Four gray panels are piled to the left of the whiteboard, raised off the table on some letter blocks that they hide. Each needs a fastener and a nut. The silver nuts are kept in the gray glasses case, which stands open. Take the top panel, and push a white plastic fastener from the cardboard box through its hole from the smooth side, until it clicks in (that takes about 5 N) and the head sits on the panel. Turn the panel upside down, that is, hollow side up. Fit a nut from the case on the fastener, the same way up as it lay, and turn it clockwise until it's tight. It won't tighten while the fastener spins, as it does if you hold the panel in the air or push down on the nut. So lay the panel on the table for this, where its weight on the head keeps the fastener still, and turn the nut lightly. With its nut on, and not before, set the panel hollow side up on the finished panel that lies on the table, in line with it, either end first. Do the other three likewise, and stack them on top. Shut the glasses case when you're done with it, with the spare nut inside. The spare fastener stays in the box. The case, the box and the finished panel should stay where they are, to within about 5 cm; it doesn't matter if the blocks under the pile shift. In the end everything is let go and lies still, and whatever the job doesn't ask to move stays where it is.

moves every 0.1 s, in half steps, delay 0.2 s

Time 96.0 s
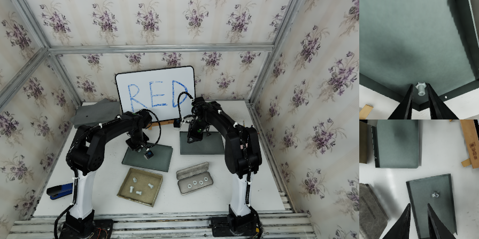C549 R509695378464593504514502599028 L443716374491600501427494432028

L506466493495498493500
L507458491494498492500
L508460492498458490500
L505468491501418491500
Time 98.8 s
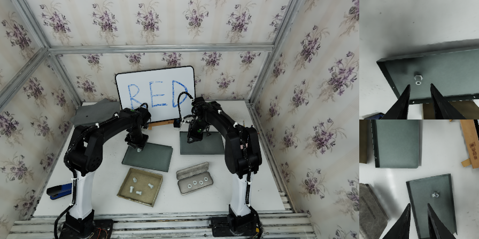C549 R509695378464593504514502599028 L445711374495600499596505472034

hold
L502510504502502499500
L501516506
L501520506504502498500
L496526502
L494530496
L492530492498500501500
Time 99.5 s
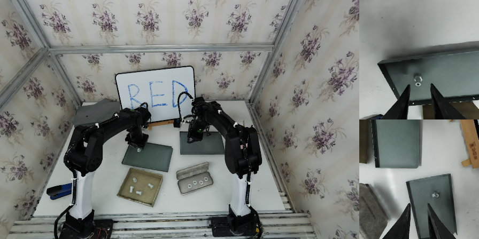C549 R509695378464593504514502599028 L445711375496600501596504472034

L493524494
L494520496
L494516496
L495512498
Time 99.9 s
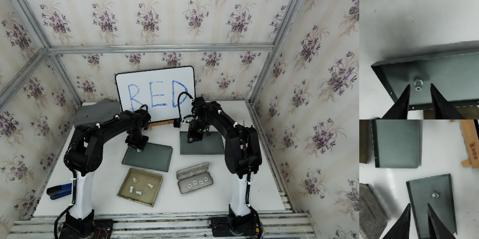C549 R509695378464593504514502599028 L445714374495600500596504472034

L497512497
L497512497
L497512497
L497508497
